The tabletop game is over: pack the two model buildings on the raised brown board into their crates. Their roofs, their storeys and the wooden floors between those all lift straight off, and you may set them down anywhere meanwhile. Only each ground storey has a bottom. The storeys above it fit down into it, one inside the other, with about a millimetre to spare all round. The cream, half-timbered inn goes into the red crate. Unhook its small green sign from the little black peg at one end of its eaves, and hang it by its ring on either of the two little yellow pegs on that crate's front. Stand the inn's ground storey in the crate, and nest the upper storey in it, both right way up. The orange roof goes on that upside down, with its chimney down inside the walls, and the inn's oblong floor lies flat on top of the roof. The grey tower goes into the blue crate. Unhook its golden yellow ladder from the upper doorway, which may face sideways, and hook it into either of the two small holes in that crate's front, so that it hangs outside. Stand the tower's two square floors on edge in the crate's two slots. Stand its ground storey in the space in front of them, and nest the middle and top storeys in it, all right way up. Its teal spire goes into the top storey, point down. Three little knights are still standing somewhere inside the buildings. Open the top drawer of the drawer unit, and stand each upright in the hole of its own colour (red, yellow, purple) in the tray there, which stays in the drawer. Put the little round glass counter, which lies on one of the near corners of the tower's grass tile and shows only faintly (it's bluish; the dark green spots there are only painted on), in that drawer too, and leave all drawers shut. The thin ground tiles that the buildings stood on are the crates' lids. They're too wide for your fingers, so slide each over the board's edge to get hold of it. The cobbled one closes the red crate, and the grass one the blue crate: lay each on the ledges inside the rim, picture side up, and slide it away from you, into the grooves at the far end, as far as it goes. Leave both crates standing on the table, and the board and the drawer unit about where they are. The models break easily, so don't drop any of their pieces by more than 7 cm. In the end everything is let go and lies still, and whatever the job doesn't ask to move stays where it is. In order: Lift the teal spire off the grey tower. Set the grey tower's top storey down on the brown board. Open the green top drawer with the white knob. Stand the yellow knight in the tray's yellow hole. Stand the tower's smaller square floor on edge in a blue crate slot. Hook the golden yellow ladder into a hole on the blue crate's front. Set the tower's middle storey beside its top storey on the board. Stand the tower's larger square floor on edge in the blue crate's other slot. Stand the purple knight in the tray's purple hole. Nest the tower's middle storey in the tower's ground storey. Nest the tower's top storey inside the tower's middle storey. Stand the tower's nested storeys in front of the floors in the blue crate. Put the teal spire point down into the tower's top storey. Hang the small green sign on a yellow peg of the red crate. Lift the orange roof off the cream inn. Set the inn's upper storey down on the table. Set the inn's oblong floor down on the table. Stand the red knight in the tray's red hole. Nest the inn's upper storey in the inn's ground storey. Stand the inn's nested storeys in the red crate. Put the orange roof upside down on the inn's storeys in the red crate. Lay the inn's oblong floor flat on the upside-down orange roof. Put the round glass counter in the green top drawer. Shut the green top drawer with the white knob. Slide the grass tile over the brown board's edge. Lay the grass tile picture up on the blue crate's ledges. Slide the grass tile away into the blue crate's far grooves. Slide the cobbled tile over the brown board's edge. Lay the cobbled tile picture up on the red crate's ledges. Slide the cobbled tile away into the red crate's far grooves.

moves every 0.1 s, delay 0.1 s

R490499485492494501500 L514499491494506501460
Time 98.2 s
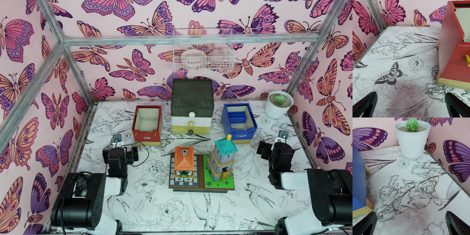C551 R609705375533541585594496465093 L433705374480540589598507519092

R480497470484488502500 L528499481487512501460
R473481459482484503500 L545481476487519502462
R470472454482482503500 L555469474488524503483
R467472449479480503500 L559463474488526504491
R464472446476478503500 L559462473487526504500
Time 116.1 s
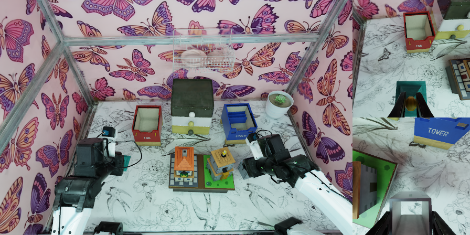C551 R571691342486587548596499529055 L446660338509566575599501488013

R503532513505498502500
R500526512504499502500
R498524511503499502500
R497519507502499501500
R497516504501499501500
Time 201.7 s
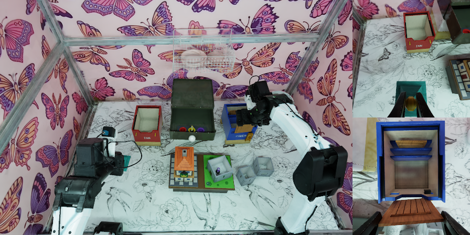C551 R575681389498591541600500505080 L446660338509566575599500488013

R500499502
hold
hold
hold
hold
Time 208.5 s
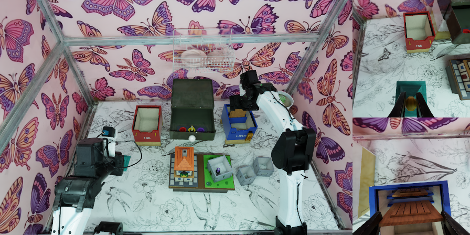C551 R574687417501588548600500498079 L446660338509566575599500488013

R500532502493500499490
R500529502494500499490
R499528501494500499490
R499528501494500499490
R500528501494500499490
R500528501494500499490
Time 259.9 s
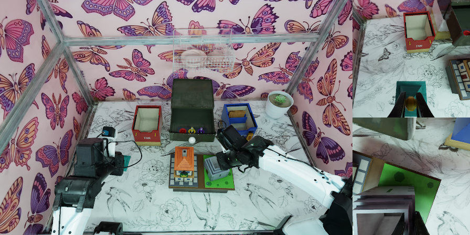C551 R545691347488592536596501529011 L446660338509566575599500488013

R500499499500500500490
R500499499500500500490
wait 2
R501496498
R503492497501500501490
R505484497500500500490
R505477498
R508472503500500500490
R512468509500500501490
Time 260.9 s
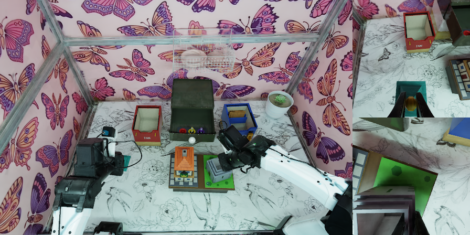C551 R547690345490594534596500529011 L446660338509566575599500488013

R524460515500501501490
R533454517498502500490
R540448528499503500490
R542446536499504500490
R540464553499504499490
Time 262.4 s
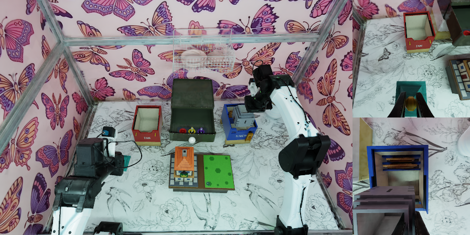C551 R581676400500594533600499504011 L446660338509566575599500488013

R499519515501499501490
R499514512
R499510510
R499506510
R499505510
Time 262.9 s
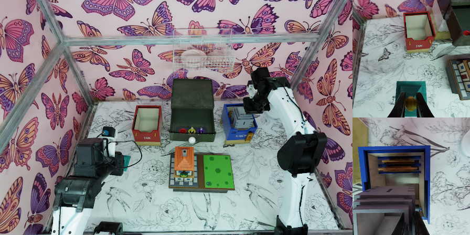C551 R581680402500595532600499504011 L446660338509566575599500488013

R500506509
R500505507
R500505505
R499502503
hold
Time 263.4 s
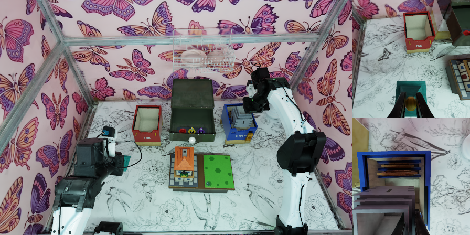C551 R581682404499594534600499505011 L446660338509566575599500488013

hold
hold
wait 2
R499502505503500500490
R499506510506500500490
R497513509507499500490
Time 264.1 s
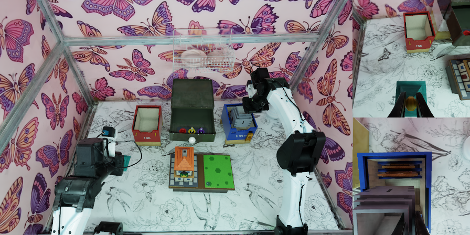C551 R581683405499594534600500505011 L446660338509566575599500488013

R496513507507499500490
R496509505508499500490
R498502506510500501490
R499499505510500501490
R500499505509500501490
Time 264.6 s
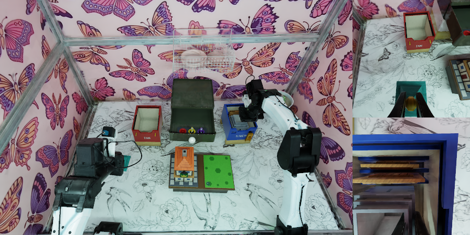C551 R581699405499595531600500505011 L446660338509566575599500488013

R499497505508500500490
R499496503507500500490
R499498499505500500490
R501501496502500500490
R501500495
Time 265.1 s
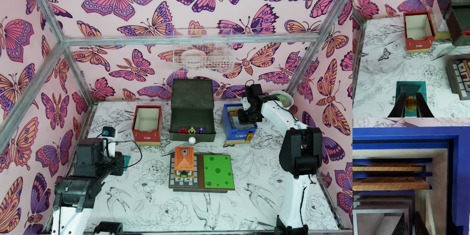C551 R580702406498593537600500505011 L446660338509566575599500488013

R500500495
R499500494
R500500494
R500500494
R500500494
R500500495
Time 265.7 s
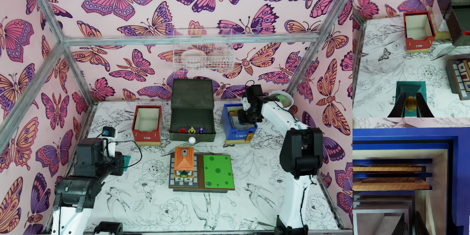C551 R580702406498593538600500505011 L446660338509566575599500488013

R501500495
R501500495
R501501495
R501500495
R501500496
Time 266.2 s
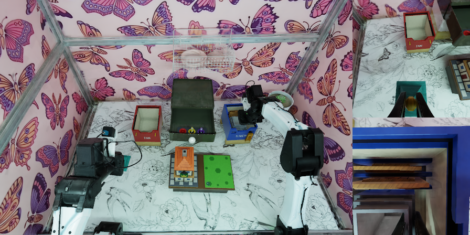C551 R580702406498592538600500506011 L446660338509566575599500488013

R501500496
R500500497
R500500498
hold
hold
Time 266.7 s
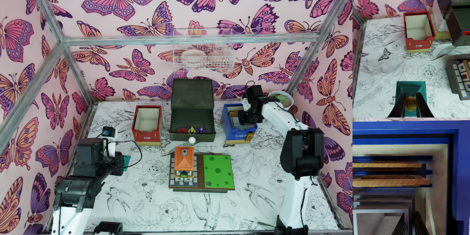C551 R580703405498593537600500506011 L446660338509566575599500488013

R501500500500500499514 L514493504499500484500
R501500500500500499511 L528486507499500469500
R501499500500500500509 L539476513499499456500
R500498503 L545467517500499449500
R500486498499500500500 L546461519502499447500
R500474492497500499500 L546459520504500447500
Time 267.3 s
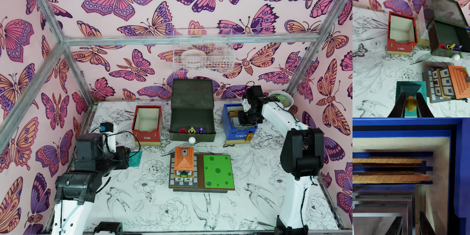C551 R580703404498594535600500506022 L455657341531561573593463491013

R500462494 L544463519504500447500
R500456498 L543471518502500447500
R498457501502501502500 L542477516500500446500
R495462501502501503500 L540474514501499446500
R487470495502501508500 L537472514503499446500
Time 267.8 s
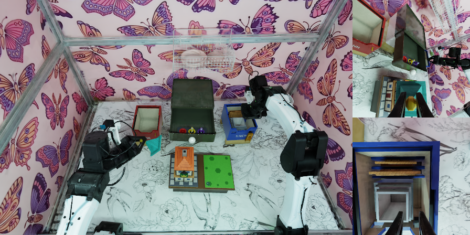C551 R581689403498594535600500506022 L470652348557535574555416497013

R479473492503502513500 L533471514504498446500
R468475484503502519540 L529471514505497447500
R459470478504502524540 L524470514506496449500
R446463468505503531540 L521469512507496452500
R437456464506503536520 L517469510509496454500
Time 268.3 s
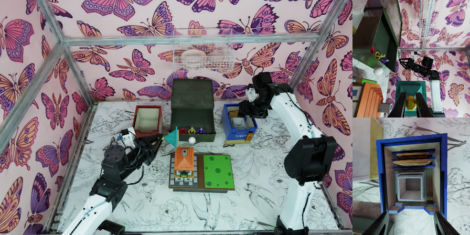C551 R574680396485592535599515502066 L486654353567502574501400502013

R433452460506504540511 L515480506506497465500
R432448461507504541500 L513488503505498474500
R433448462506505542500 L505485500505498483500
R433447463506505542500 L499484499505498489500
R434446464506505542500 L495483499505498492500
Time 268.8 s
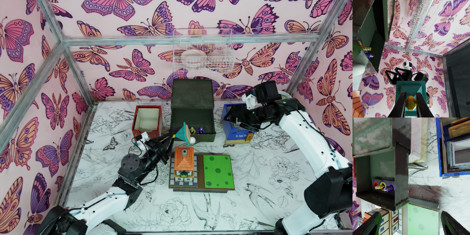C551 R552665375450577540583555498081 L494656356564484575471404504013

R436443463507505542500 L496488498504498495500
R439443463507504541500 L497493498503499497500
R442443463507504541500 L498496499502499498500
R450451473506503535500 L499498499
R457459481506503529500 L499500499
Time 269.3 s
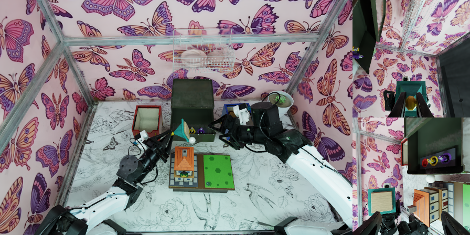C551 R529651353424548544552585498081 L493652356562478575466406500013

R461471498506504521500
R461482507505503515500
R466490514504502509500
R471499517503501505500
R481498515503501504500
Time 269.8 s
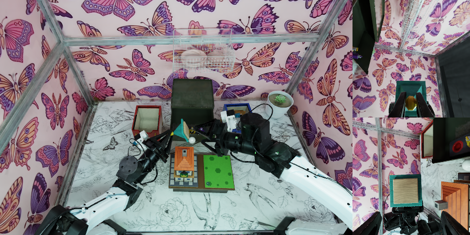C551 R516648348417534544537593498081 L493652356561477576466406499013

R487490511505501505500
R491484508506501505500
R492484507506501505500
R492486506505501505500
R492486506505500505500
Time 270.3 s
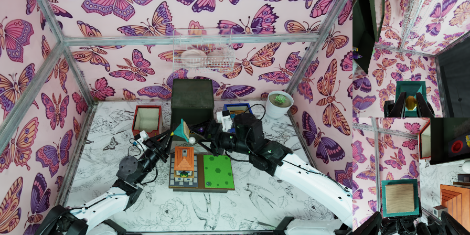C551 R513649350417535544537593497081 L493652356561477576466406499013

R493487506505500504500
R495490505504500503500
R497492503503500502500
R499494501
R500497501
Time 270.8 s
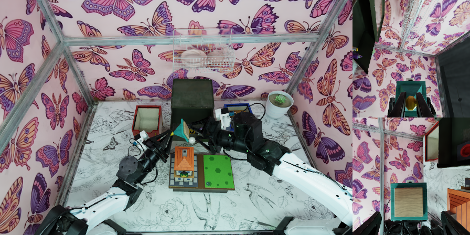C551 R512647352416530546534594501081 L493652356561477576466406499013

hold
hold
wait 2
R494503504
R488504509500500498500
R485506510
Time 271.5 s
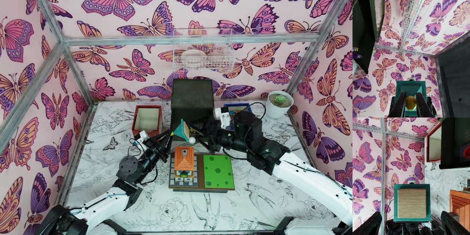C551 R511646352416529546533594501081 L493652356561477576466406499013

R485506509
R489505505
R491502504501500499500
R495500503
R497498502
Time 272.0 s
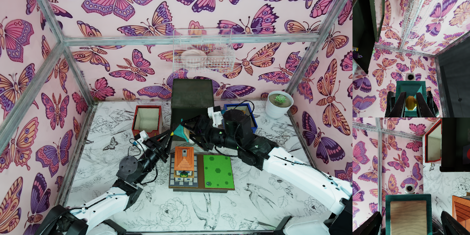C551 R506649355417531545535594500081 L493652356561477576466406499013

hold
hold
hold
hold
hold
R500501500500500500473
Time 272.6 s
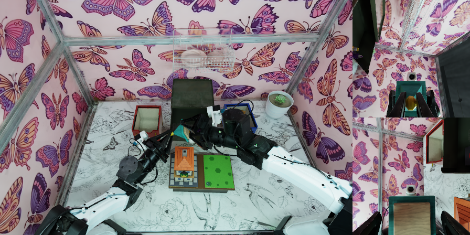C551 R505648356417531546535594501081 L493652356561477576466406499013

R500501500500500500473
R500501500500500500486
R500500500500500500495
R500500500500500500495
R500500500500500500495
R500500500500500500505
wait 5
L500500500500500500527
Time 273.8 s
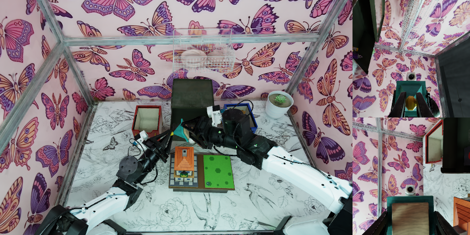C551 R505648356417531546536593501060 L493652356561477576465406499013

L500500500500500500527
L500500500500500500517
hold
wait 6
L488509494499502502500
L475519487499503504500
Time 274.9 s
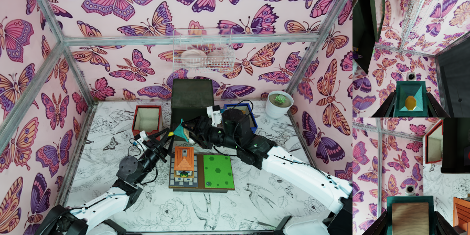C551 R505649356417532546536593501060 L493653355561477576466406500039

L461528484501497514500
L456529485504491523500
L462521486508487534500
L466519489510484542500
R514500497499498498500 L470523490508484549500
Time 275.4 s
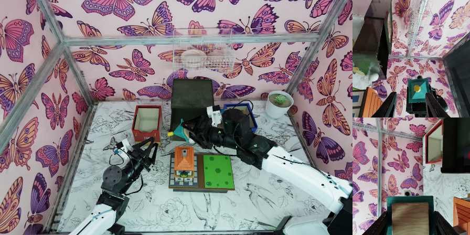C551 R505649356417532546536593501060 L477659350556484581486401490039

R529501495498497496500 L470528493505483553500
R542502500498496489500 L469527493501485556521
R551502504498497484500 L467521493499486557521
R550503511500496477500 L465519490494490558511
R549506516501495472500 L465520487490493558500
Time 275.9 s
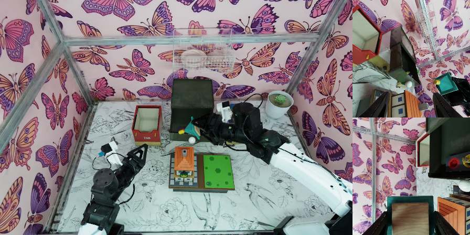C551 R517648359421540546545589500060 L466663345544506590547413483059

R557514526499494464500 L465521485486497558500
R566525534496495457500 L466521482483501557500
R572536539494496453500 L467520481479505555500
R574542538494497452500 L468519480476508553500
R572549536495498454500 L470513482477510547500
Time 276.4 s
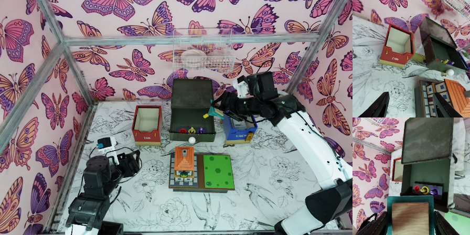C551 R538645379443565551577563506060 L455665341526544586591459494059

R570553537496499457500 L471508483478511541500
R567555536497500460500 L476502489484508529500
R564552538498501462500 L482496494489505520500
R556548535499501468500 L489496495494503512500
R549544534499502472500 L492495496498501507500
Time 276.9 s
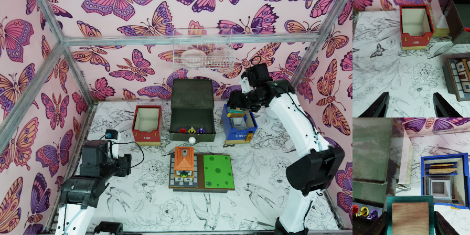C551 R561663396480584550598520506060 L448666339512569572599495488059

R536540526500502481500 L494495497500500504500
R525540521500502488500 L495494498
R515540512499502494500 L495493499
R510541507498502497500 L495492499
R509538502496502498500 L496492500
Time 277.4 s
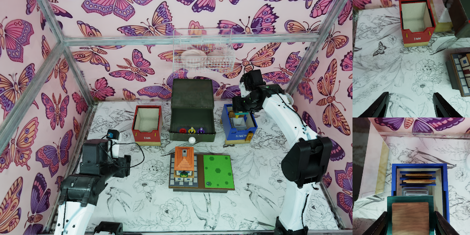C551 R570677405496586551600501506060 L447667338510571570599499486059

R509534499495502499500 L497494500
R509523498496502499500 L499497500
R509517498496502499500
R508514497496502499500
R508513496496502499500
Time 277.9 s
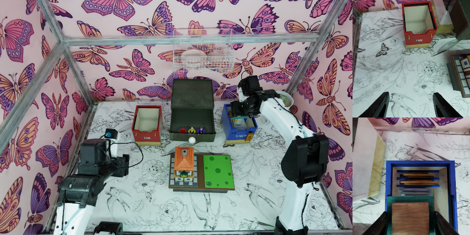C551 R570683406497586550600500507060 L446665338509570571599500487059

R508514496496502499500
R508514495495503499500
R508513495495502499500
R506509496496502500500
R503506496497501500500
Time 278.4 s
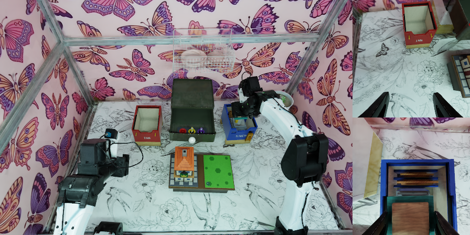C551 R571686406498587549600499506060 L446665338509570571599500487059

R501503496
R499501497
R499501498
hold
hold
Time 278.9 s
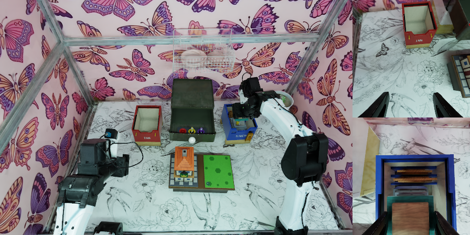C551 R572687405499588547600499505060 L446665338509570571599500487059

hold
R499505502502501501500
R499512503503501501500
R500514503503501501500
R499508505504500501500
R499501508506500501500
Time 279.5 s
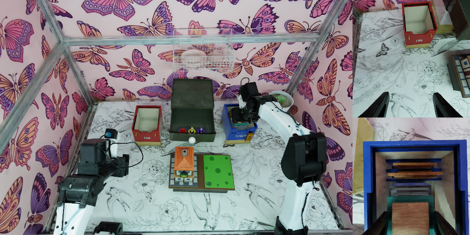C551 R573694403499590544600499504060 L446665338509570571599500487059

R499501508506500501500
R500501505504500501500
R500500503503500500500
hold
hold
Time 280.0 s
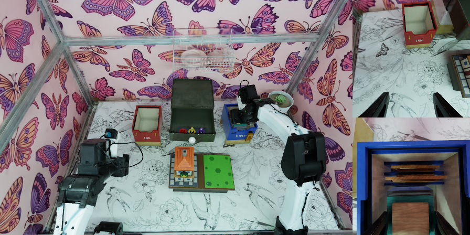C551 R573696404499588547600499504060 L446665338509570571599500487059

hold
hold
hold
hold
hold
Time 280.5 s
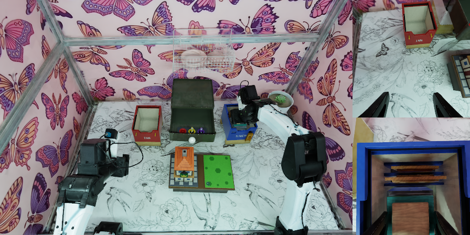C551 R573696404499588547600499504060 L446665338509570571599500487059

hold
R500500499500500500514 L507502498504493499486
R500500499500500500511 L514504496509486498487
R499499500500500501506 L526508491512486497492
R499494503 L526511489512484496500
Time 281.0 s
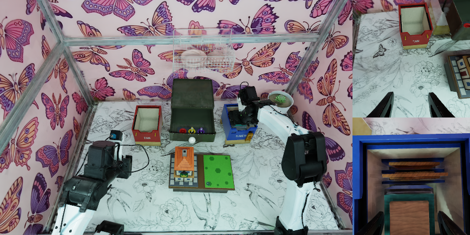C551 R573698403500589546600498504072 L452666336509568573599500487046

R500483499500500500500 L524509490514483495500
R501471494498500500500 L524510492515483495500
R500460497 L530511489518483494500
R500456500501500500500 L537510488520483494500
R500462498503499501500 L549514483521485494500
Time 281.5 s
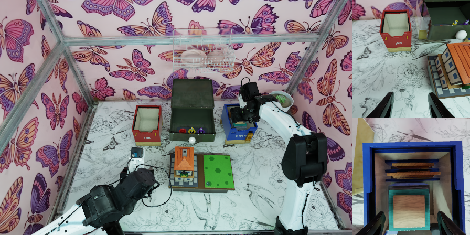C551 R573690403500589545600498504071 L471670328512556582599498487046

R500470495503499501500 L555517480522485493500
R501477487504499501500 L550516481520487493500
R502475484507498501500 L544510483518489492500
R504475474509497502500 L533500490516493491500
R505475469511496502500 L527497495514496494500
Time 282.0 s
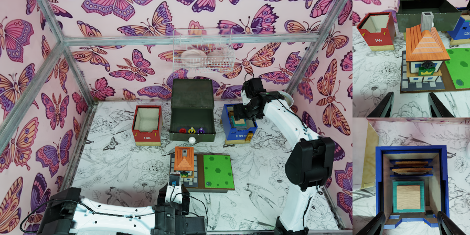C551 R574683399499589546600499504071 L498682318506542590600500493046

R509474454512495502500 L518500505511498498500
R512472443514495502500 L516501514509499500500
R514472432514494502500 L505502520507498502500
R514471430514494502500 L494504523506497506500
R513474430513494502500 L488506517506498508500
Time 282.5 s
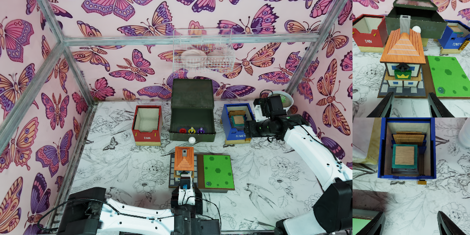C551 R579677372495584555600500509071 L507683320507535593600491496046

R513478429511493501500 L489504509505500508500
R511484434509494501500 L491500504505500507500
R510487440507494501500 L491497503504500506500
R507491457506496500500 L489497503504499506500
R506494471504497500500 L489497503504499506500
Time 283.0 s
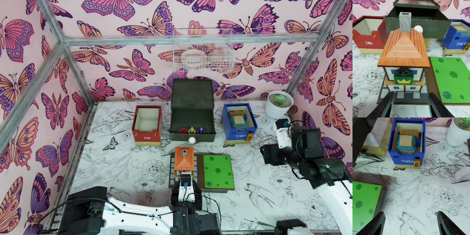C551 R585666345491572568599500513071 L506685323506534594600495496046

R502499486 L490498503503499505500
R501501495 L492500502502499504500
R498504500 L495500501501499503500
R498502502 L497500500
R498501502
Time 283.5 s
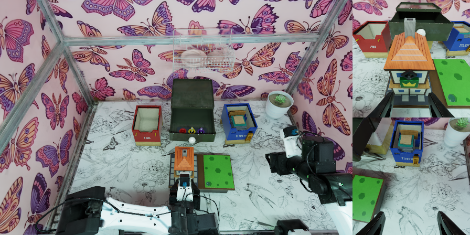C551 R586665339490570571599500514071 L504684324504531595600498496046

R498501503
R499501503
R499500502
R500499502
R500498502
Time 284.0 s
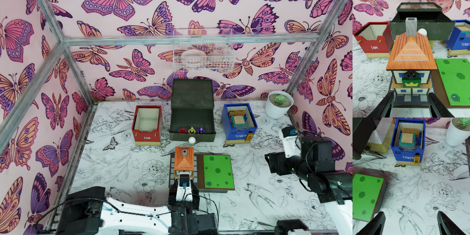C551 R586665339489571570599500516071 L504684324503531595600500496046

R500498502
R500498502
R500498501
hold
hold
